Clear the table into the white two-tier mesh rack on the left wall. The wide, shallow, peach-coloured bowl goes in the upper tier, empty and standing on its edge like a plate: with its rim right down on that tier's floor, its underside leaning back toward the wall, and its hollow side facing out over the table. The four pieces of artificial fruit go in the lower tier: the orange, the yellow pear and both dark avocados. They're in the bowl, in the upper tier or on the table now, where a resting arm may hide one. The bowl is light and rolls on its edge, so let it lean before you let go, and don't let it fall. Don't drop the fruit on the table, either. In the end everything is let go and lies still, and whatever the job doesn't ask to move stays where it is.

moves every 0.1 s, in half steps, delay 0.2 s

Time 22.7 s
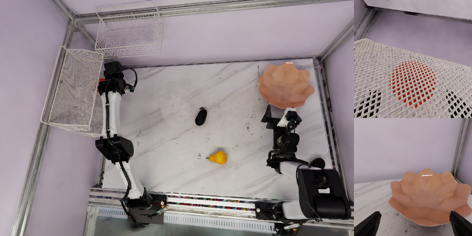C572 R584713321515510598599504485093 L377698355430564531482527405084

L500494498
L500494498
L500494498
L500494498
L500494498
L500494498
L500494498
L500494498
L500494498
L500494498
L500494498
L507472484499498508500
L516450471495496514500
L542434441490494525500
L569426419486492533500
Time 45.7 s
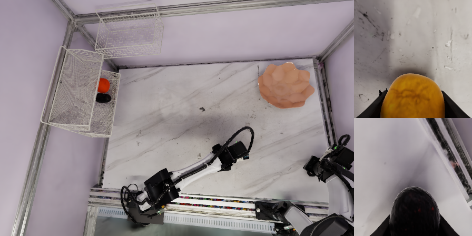C572 R619739254522597511581488442049 L516736266502600507507507400063

R496446498 L500446498
R476402504 L488400503502500500490
R461364513 L478358507506500502490
R414386530502496500490 L434356526513502509490
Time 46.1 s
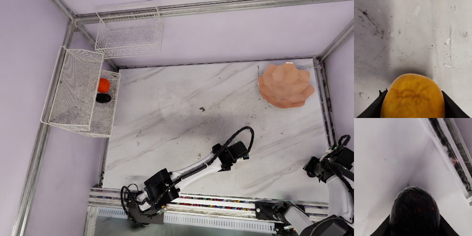C572 R619737253521597510581488442049 L516734266501600507506507400063

R372430532 L389372543517502519490
R343480528493502508490 L345408556518502531490
R346496530495508508490 L332436563519504539490
R358494539498516504490 L330452561517506545490
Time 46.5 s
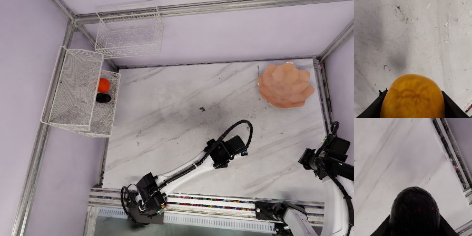C572 R604722262522596516586489450049 L508715271500599512507512401063

R365490551502518502490 L334452561517508545490
R365488557506518500490 L338446562517510543490
R365488559508518499490 L336440563515510543490
R363490559506516500490 L338436562513510545490
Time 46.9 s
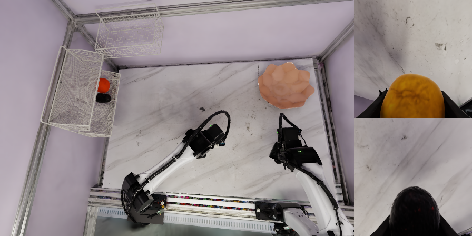C572 R575723270518598513589490455049 L480709282479596519504520402062

R364490561506514500490 L340436562509510546490
R363490559506512500490 L340438560505510548490
R363490557506512500490 L340438560503510550490
R363490555504510500490 L342432560501510550490
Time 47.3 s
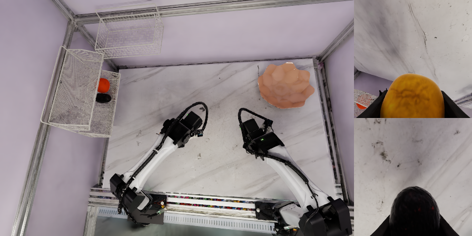C572 R550724281516597515589492455049 L456702293462589523500525403062

R363490555504508500490 L344426562501510550490
R373492550502506498490 L350420562499508550490
R383492544500504496490 L354422563497508550490
R408494532498504494490 L374430560495506548490
